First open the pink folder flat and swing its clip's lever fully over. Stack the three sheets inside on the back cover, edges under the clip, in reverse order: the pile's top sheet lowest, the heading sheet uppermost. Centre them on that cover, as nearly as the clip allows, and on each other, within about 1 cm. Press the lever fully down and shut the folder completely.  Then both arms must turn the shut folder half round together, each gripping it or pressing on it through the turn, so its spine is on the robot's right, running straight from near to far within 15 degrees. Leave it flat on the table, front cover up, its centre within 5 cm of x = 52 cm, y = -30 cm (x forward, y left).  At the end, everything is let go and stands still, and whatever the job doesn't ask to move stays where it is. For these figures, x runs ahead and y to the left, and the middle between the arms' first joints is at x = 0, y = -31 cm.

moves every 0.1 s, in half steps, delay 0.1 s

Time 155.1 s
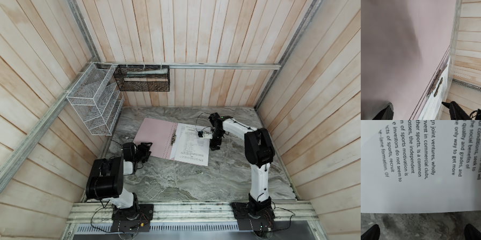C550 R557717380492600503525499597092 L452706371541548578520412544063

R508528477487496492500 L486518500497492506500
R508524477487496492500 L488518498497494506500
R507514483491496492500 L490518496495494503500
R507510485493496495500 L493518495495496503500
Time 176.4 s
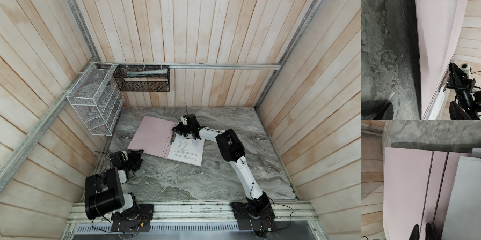C550 R485714409418546535548588499006 L440707359537548580517412545063

R502494500494500499500 L513484506519510495500
R502494500492500501500 L513484504513510496500
R502494500494502501500 L512484500509508495500
L512484500507508495500
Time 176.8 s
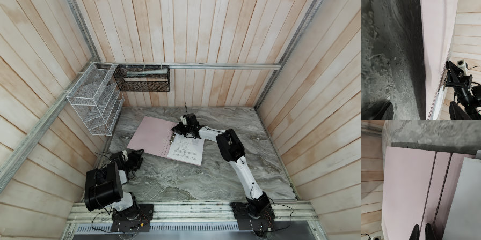C550 R484713409418546533548588498006 L440707360539543582517410539062

R504502499 L512484500507508495500
R504504499 L512486500507508495500
R504502499 L510486500507506495500
R504502499 L510486502507506497500
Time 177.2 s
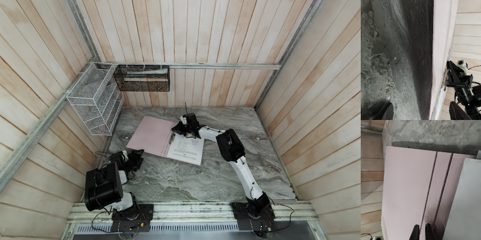C550 R484713409417546533548588497006 L440707360539543582517410539062

R504502499 L510486502507506497500
R504502499 L508486503505506497500
L505486505506504499500
R504502499 L503486507506502501500
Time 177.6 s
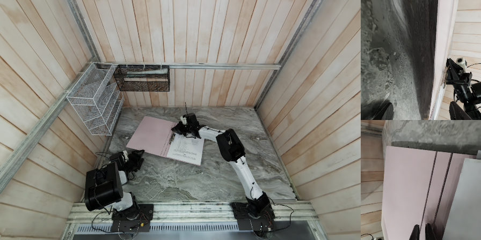C550 R484713409418546533548588496006 L441707359541542581516409539063

R504504501 L499488508506502501500
R502504500 L499488508506502503500
R502504502 L499488508506500503500
L497488508506500503500
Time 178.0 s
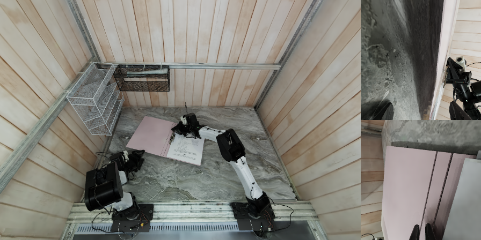C550 R484713408418547532548588495006 L441707359542542581515409539063

L496488510506500503500
L494488509506500503500
L497488508506500503500
L497490508506500503500
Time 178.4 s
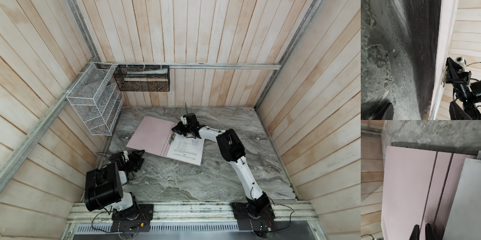C550 R484713408418547533548588495006 L441707359542541581515409539063

L497490508
L497494508
L497494506
L497496504
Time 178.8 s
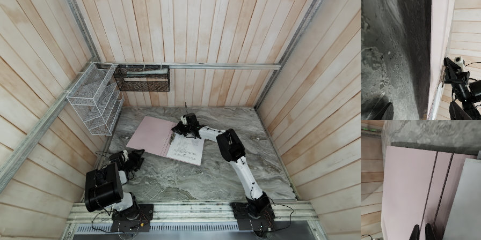C550 R484713409418547533548588495006 L441706359542540581516409537063

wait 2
L503492507
L506482511
L515486529
L522498540
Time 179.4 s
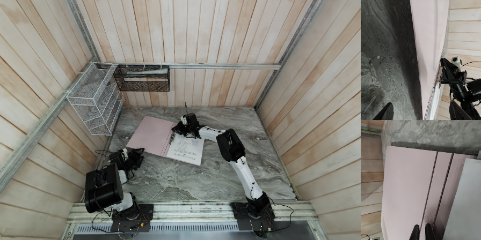C550 R484713409418547533548588495006 L442703361542538582517408534063

L515512531492496497500
L507514532492492499500
L505510531496490499500
L506508536498490500500
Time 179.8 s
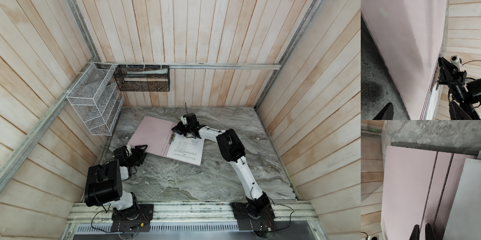C550 R484713409418547533548588495006 L446703366544539581518408535063

L504510527496492499500
L495506517498492500500
L492504511498492500500
L494508499506494511495
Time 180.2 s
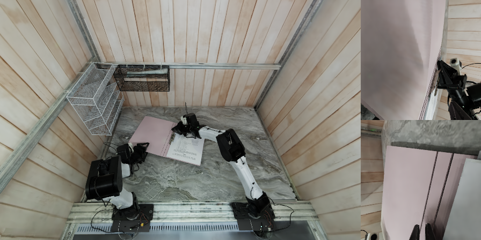C550 R484713409418547533548588495006 L447703370543539581518408535063

L497512491516496523495
R500504500502498498500 L499514484523500532491
R500506500504498499500 L499516480528500537491
R500506500 L494506489523500530491
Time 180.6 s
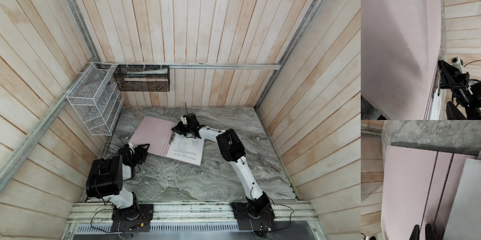C550 R484713409418547533548588495006 L448704368541537584526407528054

R500510500507500497500 L493502491527500533491
R500512500509500497500 L493498491531500536491
R500512500509500497500 L496504487524498528491
R500512498507500497500 L495498493517498519491
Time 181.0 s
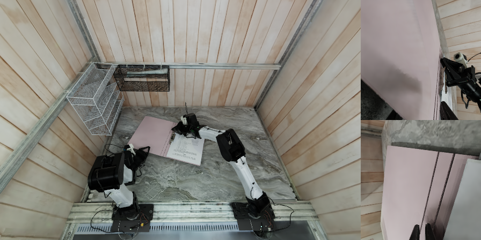C550 R485713409418547534549587496006 L449705366537533587539409517040

R498506500 L492488501514496513491
R498508498 L493488503511496510491
R499510496 L496494499505498507491
R499510496 L496498497503498505491
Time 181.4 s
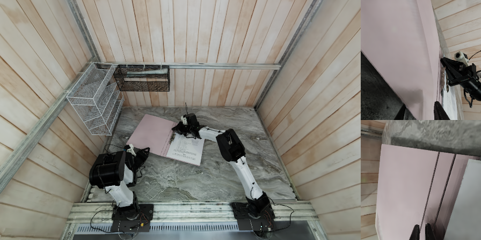C550 R485713409419546535549587498006 L449705366536530589543411513027

R501508496 L499498496504498503491
R500508498 L498498498502498502491
R502506498 L498500500502498500491
R500504498 L498502500500500500493
